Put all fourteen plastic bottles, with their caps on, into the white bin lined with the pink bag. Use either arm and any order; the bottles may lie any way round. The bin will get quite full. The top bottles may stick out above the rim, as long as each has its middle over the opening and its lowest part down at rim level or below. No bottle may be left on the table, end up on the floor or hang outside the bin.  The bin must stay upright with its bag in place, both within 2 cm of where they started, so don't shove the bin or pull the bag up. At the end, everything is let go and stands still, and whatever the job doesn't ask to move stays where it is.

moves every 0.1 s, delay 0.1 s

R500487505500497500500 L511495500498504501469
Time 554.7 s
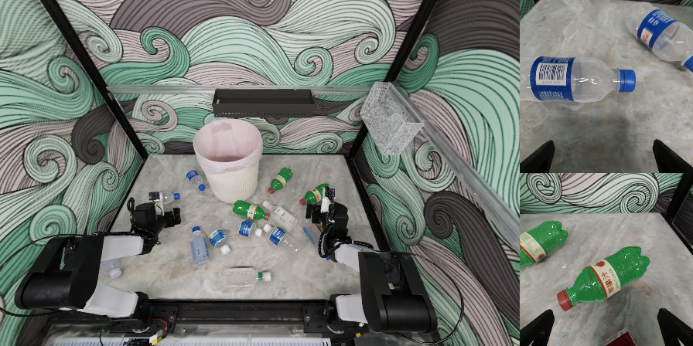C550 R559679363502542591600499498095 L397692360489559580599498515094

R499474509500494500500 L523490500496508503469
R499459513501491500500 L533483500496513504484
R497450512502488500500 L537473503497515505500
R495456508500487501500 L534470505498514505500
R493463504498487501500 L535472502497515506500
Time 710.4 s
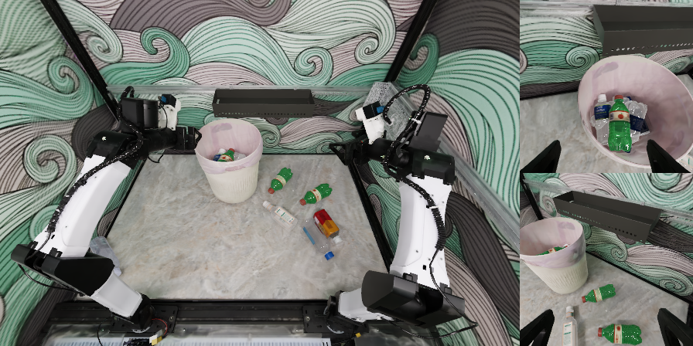C550 R557598366446536576581501558095 L436606379524554581597490478083

L473524487492492501500
L474525486492492501500
L473530484490492501500
L466538479488491501500
L473532485490492501500
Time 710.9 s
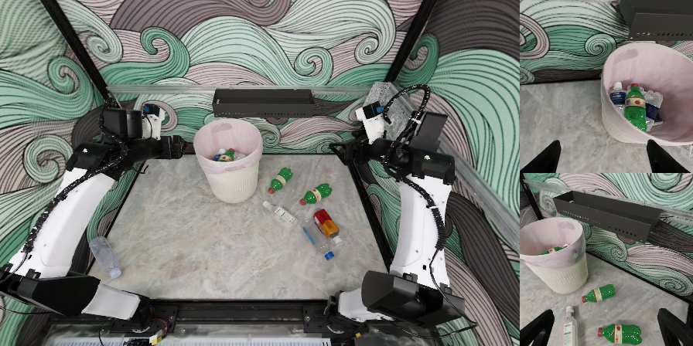C550 R557598366446536576581501558095 L424610372515557581599491489083

L474533482489493501500
L474535481488493501500
L469541476486491501500
L475536481487493501500
L477536479487493501500
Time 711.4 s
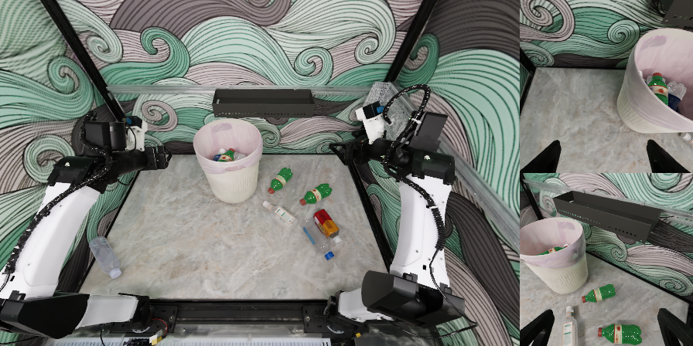C550 R557598366446536576581501558095 L412615364506561579600491500083

L476538478487493501500
L470544473485491501500
L477538478487493501500
L478537477487493501500
L477539475487493501500
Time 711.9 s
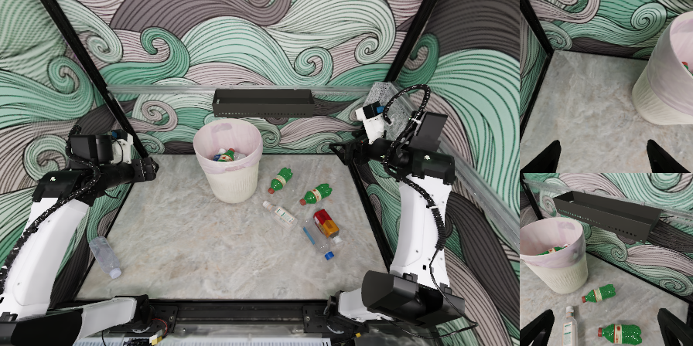C550 R557598366446536576581501558095 L403620356498565576599492510083

L471544470485491501500
L478538476486493501500
L480537476487493501500
L479540474486493501500
L473546468485491501500
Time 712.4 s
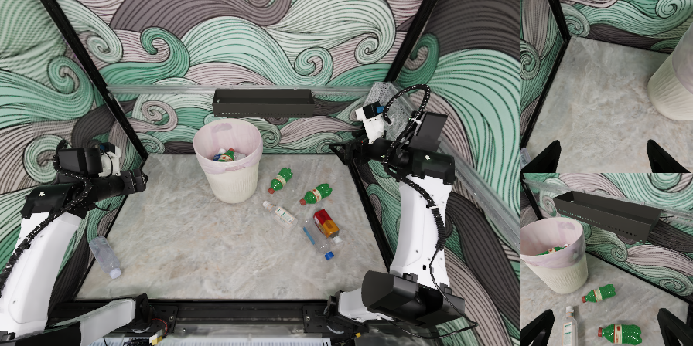C550 R557598366446536576581501558095 L394628347489569571598494521083

L480539474487493500500
L482539474487493500500
L482541473487492500500
L477546468486490500500
L482539474487493500500
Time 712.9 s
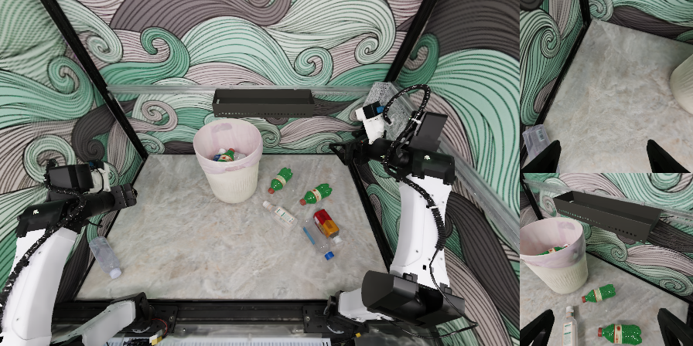C550 R557598366446536576581501558095 L385636337479573565594497533083

L483538474488493500500
L483540473488492500500
L480546467487490500500
L485538475489492499500
L485537476490492500500
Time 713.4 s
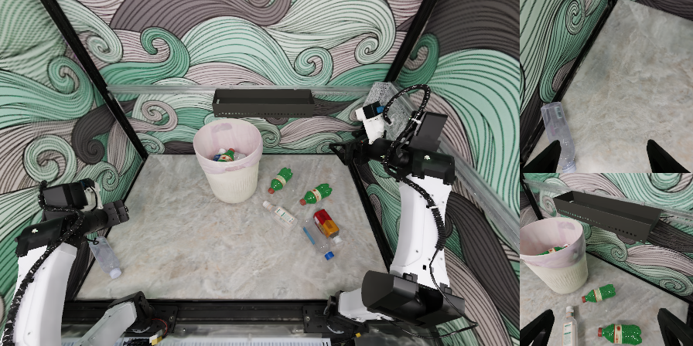C550 R557598366446536576581501558095 L377645327470577557589502545083

L484539475490491500500
L481545469489489500500
L486537476490492499500
L487536476490492500500
L487537476491492500500
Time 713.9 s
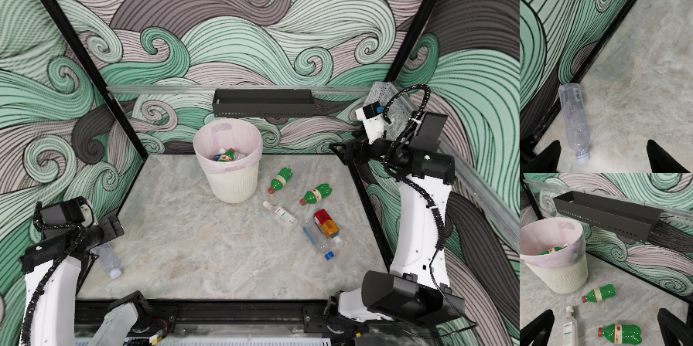C550 R557598366446536576581501558095 L371654319462578550584506555083

L486541472490490500500
L488538474490491499500
L491533479491493499500
L493530482492494498500
L495528483492495498500
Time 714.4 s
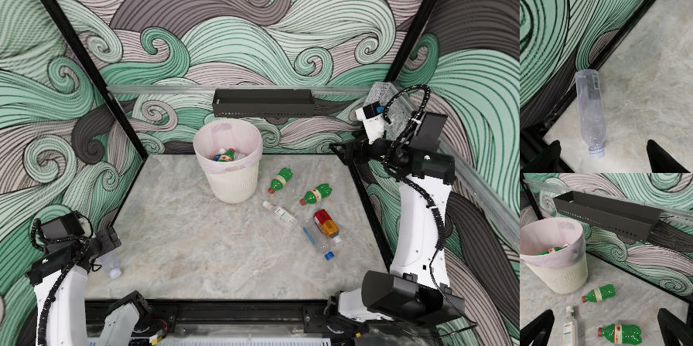C550 R557598366446536576581501558095 L366662310454579542576510564083

L496526485492496498500
L497525487493497497500
L498524487493497497500
L499524488493497496500
L500524489493497496500
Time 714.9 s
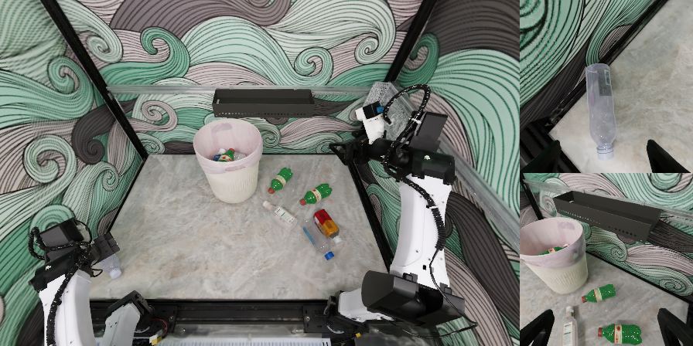C550 R557598366446536576581501558095 L364665307451578539573512567083

L500525488492497496500
L501523489492498496500
L502520491493499496500
L503518492493499496500
L503519493493499495500
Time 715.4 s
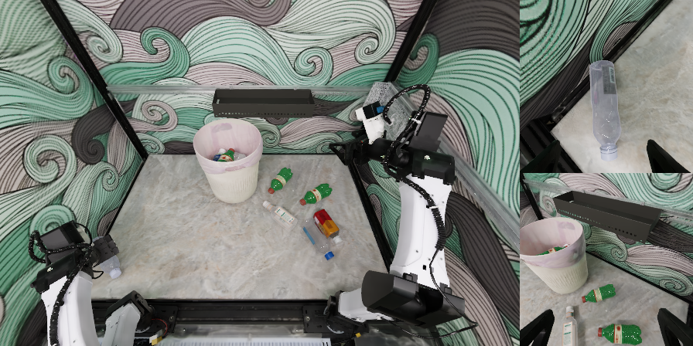C550 R557598366446536576581501558095 L363666306450578538572513568083

L504519493493499495500
L504519493493499495500
L504517493494499496500
L503512495495499496500
L503508496497500497500
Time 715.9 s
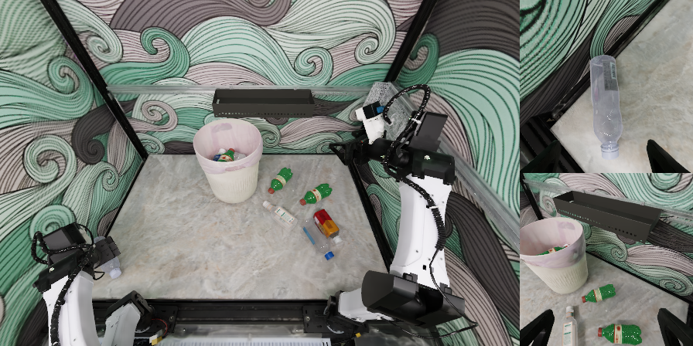C550 R557598366446536576581501558095 L363670305451580534572515568083

L502504497
L502502498
L502501499
hold
hold
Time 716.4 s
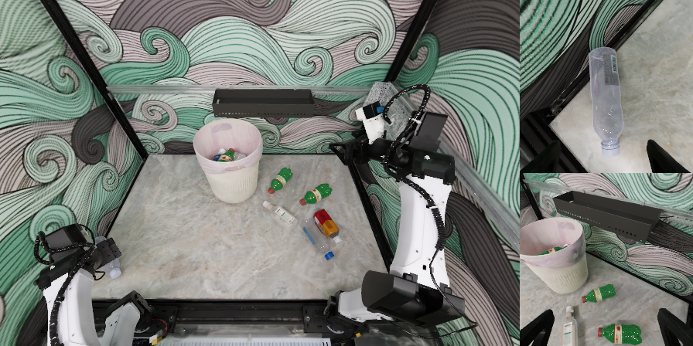C550 R557598366446536576581501558095 L364671304453582532572515568083

hold
hold
L497509503497497502500
L494519505494495505500
L489531507492492508500
L483536508493490511500
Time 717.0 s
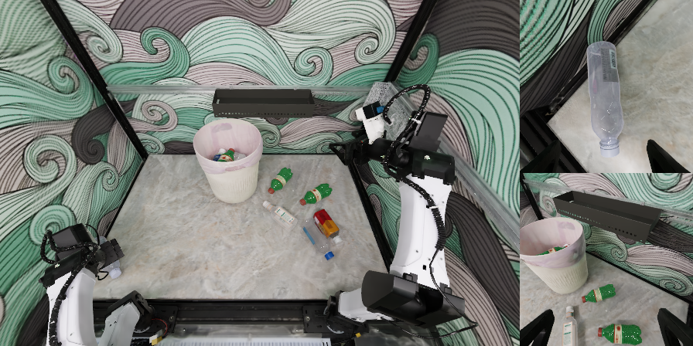C550 R557598366446536576581501558095 L365677305452584527572520567083

L481522506497490512500
L478517508502492511500
L475515511506494510500
L478519511505495507500
L481518509504497506500
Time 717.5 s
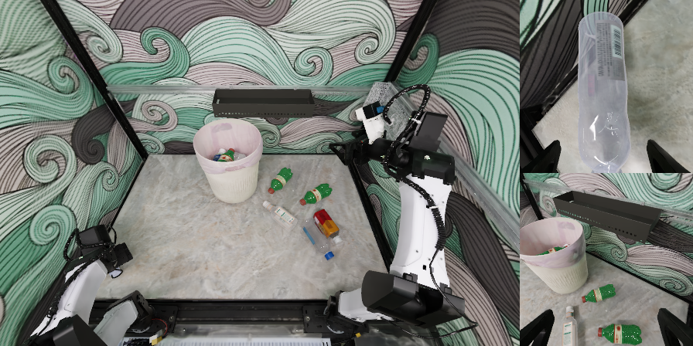C550 R557598366446536576581501558095 L361692305447583517566528570083

L484505511505498506500
L487497510505499506500
L490493508503499505500
L493495505502499504500
L494497503501499503500
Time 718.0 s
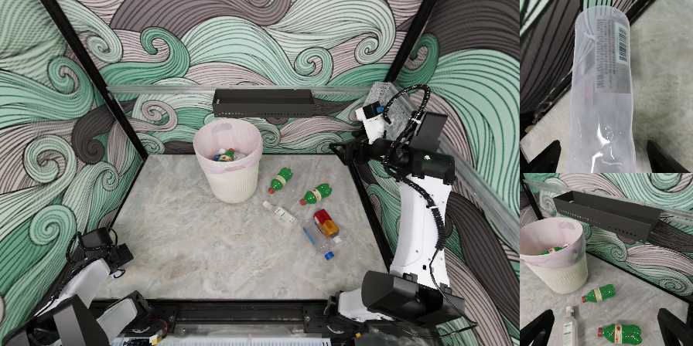C550 R557598366446536576581501558095 L359694307445581519565527571083

L494497502501499503500
L495497501500499502460
L497498500500499502460
L498499500499500501471
L498499500500500501485
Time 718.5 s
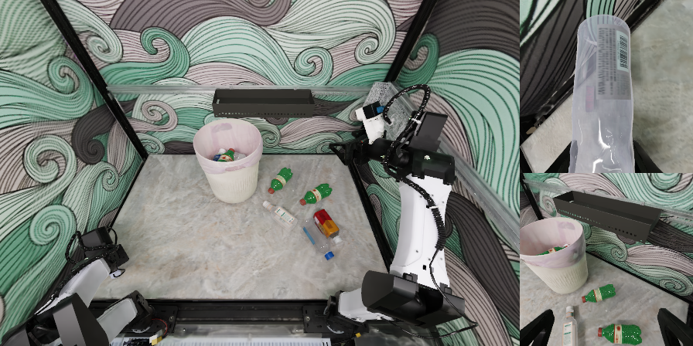C550 R557598366446536576581501558095 L357694307443580520564528572051

L499499501500500500486
L500499501500500500486
hold
L502492500
L504484500
L508470499
L511458500
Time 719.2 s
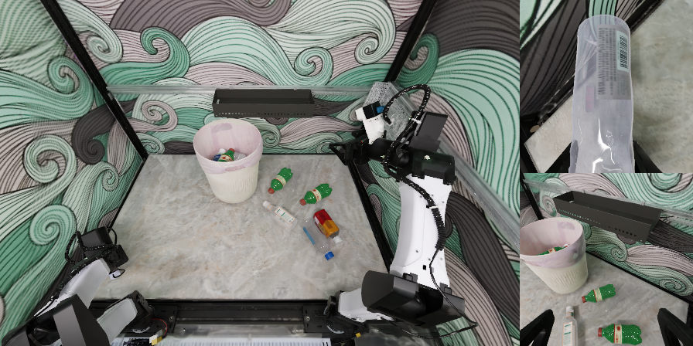C550 R557598366446536576581501558095 L358691307443580519564529571051

L510466499
L508483495
L506499491497498497490
L505501494497499498490
L503499497
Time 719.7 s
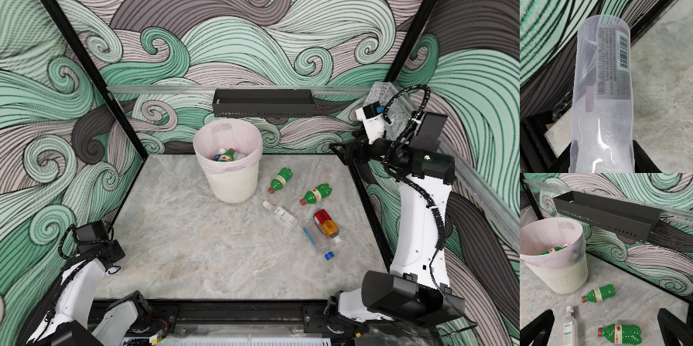C550 R557598366446536576581501558095 L360683307442579520564529572051

L502498499
L502497500
L501497501
L500496502
L499496502
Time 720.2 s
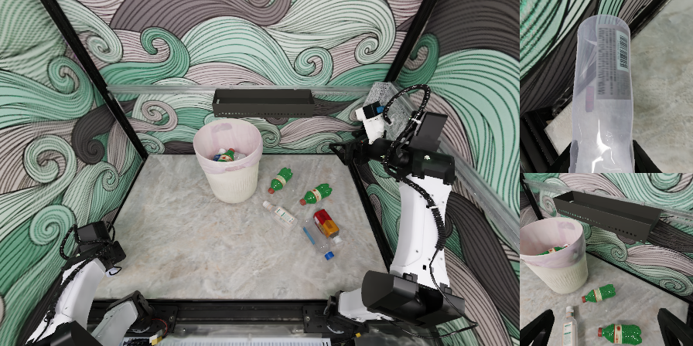C550 R557598366446536576581501558095 L360684306443580518563529572051

L499496502
L499498501
hold
hold
hold
L507490512502504498507
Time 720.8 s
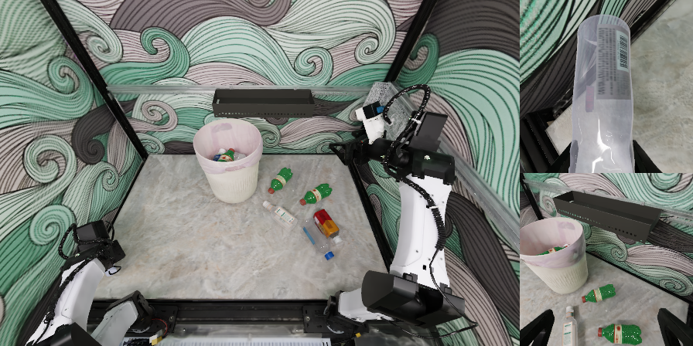C550 R557598366446536576581501558095 L360683307442579519563529572051

L514479524505509496500
L524465538508514494500
L531461543509516491500
L538462543508518489500
L542465540506518487500
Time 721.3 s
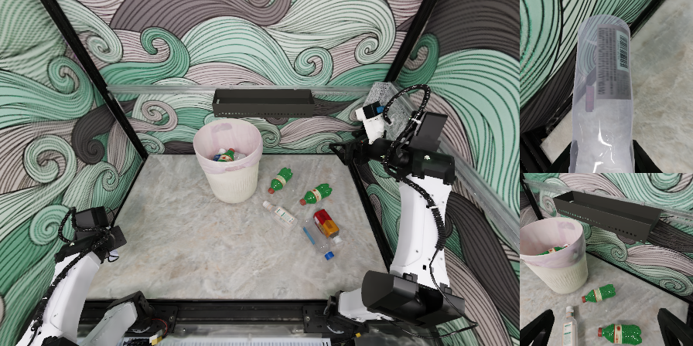C550 R557598366446536576581501558095 L367666321448577537575520563051

L544466538505519487500
L545465537505519487500
L546464536505519487500
L547464536505519487500
L548464536505519488500
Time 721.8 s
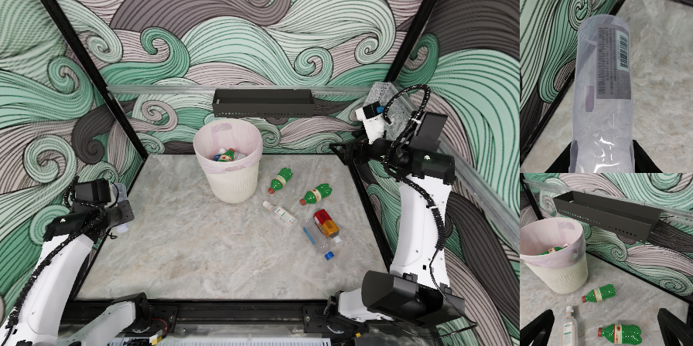C550 R557598366446536576581501558095 L382647337467576556589506544051

L549463535506519488500
L550462535506519488500
L550461535506519489500
L551460535506519489500
L552461534507519489500
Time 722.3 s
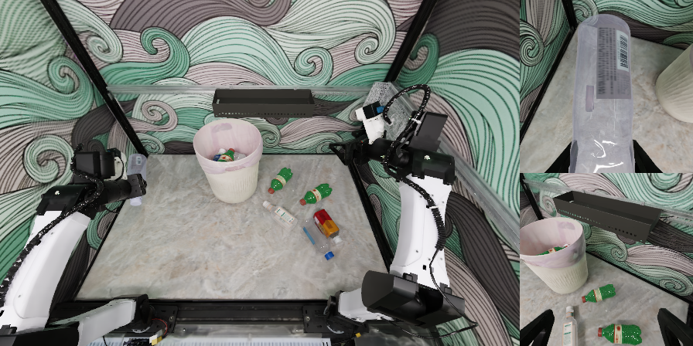C550 R557598366446536576581501558095 L400628352489571570597493523051

L552461533507519489500
L553461533507520490500
L554460533508520490500
L556461533508521490500
L557464532508521490500
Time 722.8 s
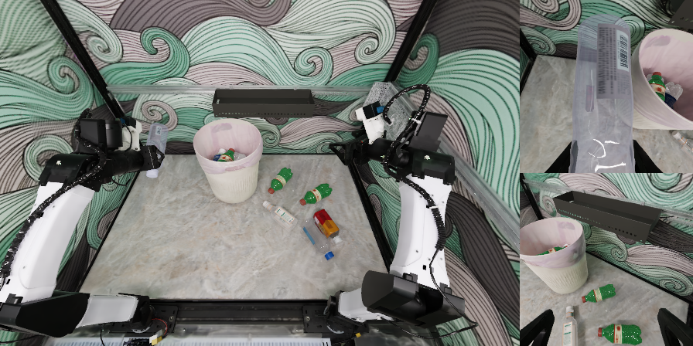C550 R557598366446536576581501558095 L418609365511561578598482500051

L557465532508521490500
L553474529507520491500
L549480527506519493500
L539488520504516494500
L540494522503516495500
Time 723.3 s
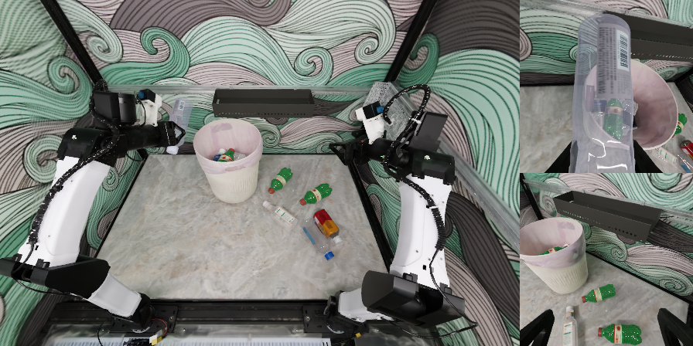C550 R557598366446536576581501558095 L435597377531552580594475479051

L541500524503516496500
L536502521503514496500
L537509522502515497500
L538510524503515497500
L541507527505516496500
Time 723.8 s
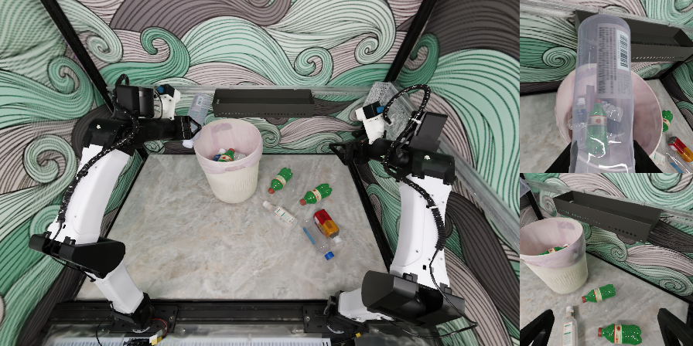C550 R557598366446536576581501558095 L445600384542551575591472469051

L543512528504517496500
L543516527503517496500
L540515525503517496500
L539520520502517497500
L539524516501517497500
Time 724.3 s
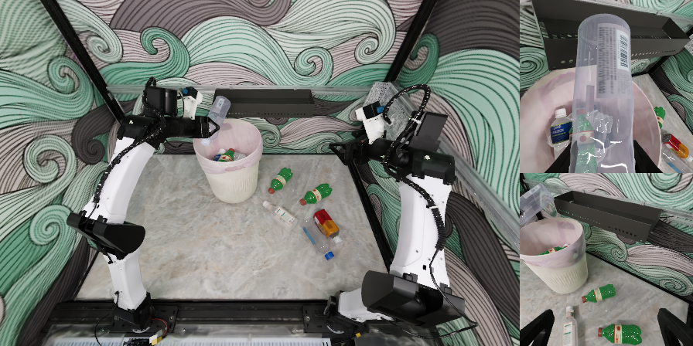C550 R557598366446536576581501558095 L458608393553552567585469457051

L531519510501514497500
L528523506498512498500
L525528504495511499500
L523530503494510499500
L521540503490507500500
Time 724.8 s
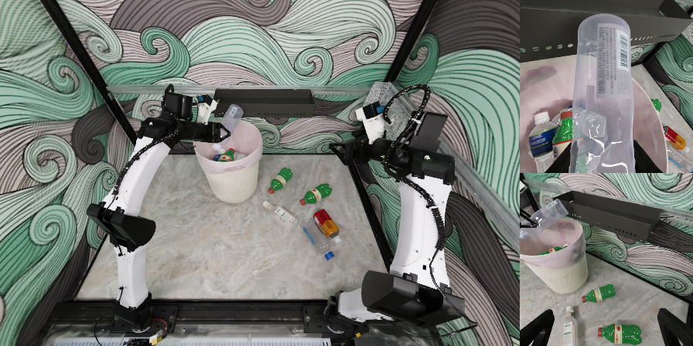C550 R557598366446536576581501558095 L465618396558556560581467452051

L517547503487504501500
L515550504486501502500
L511550505486497503500
L507547505486493504500
L504536505489490504500
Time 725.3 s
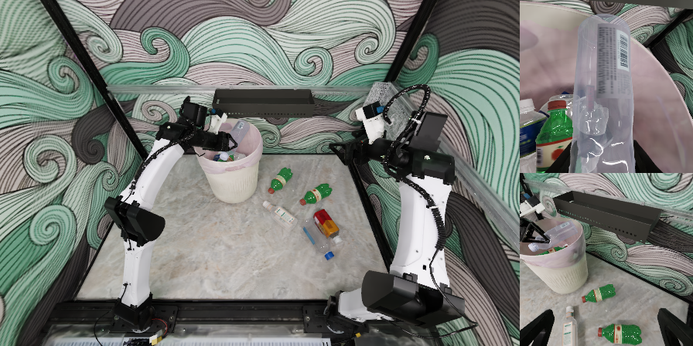C550 R557598366446536576581501558095 L469633397554567551584464459051

L502530505491487503500
L502523505493488502514
L502519505494489502500
L501516504496493501509
L501514504497496500500
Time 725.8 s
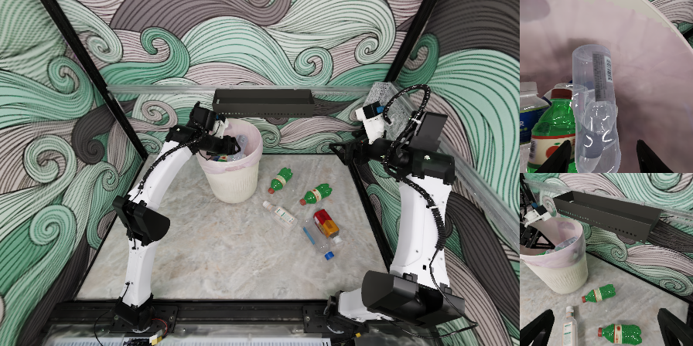C550 R557598366446536576581501558095 L469638397544572554590465474064

L499503508502499499500
L498492511506500499500
L496475514512500498500
L495460515518500498500
L492445509521501499500
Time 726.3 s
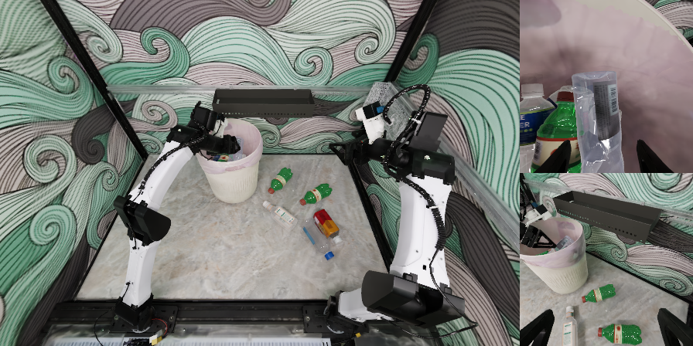C550 R557598366446536576581501558095 L469636400541570558591467475064

L487433502523501499500
L482431494522501500500
L478435490520501500500
L484457495514501501500
L491477500509501501500
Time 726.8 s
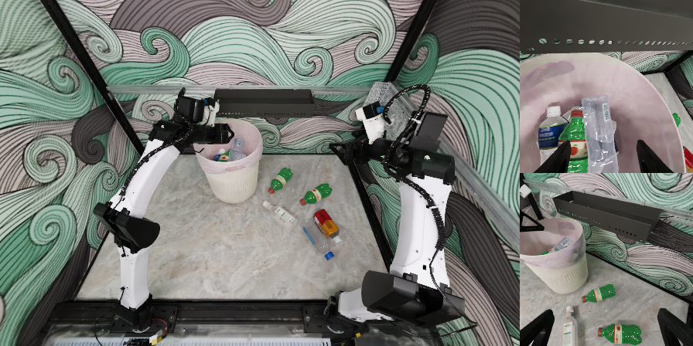C550 R557598366446536576581501558095 L463615397541556572591473470064

L498494504505502501500
L500499505503502500500
L501499504503502500500
L501499504503502500500
L500498503503502500500
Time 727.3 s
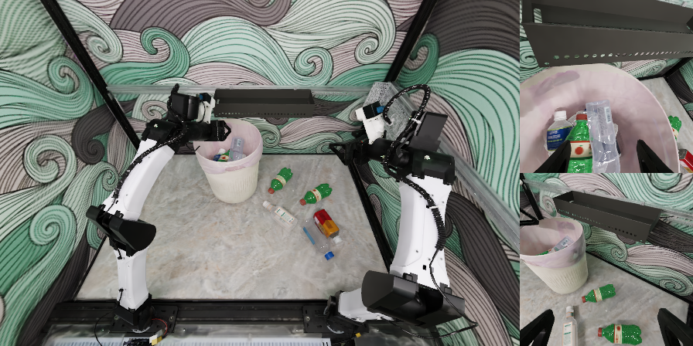C550 R557598366446536576581501558095 L462615397540555573592475469064

L500495502503502499500
L500492500502501499500
L500492498
L501492497
L501492497
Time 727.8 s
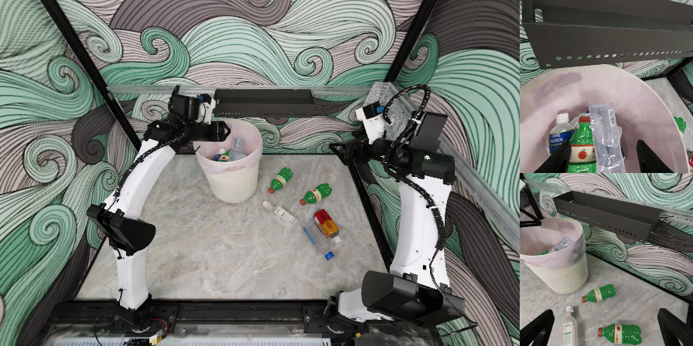C550 R557598366446536576581501558095 L461615399539554574592476469064

L501493497
L501494497
L501497497
L501499498
L500502498
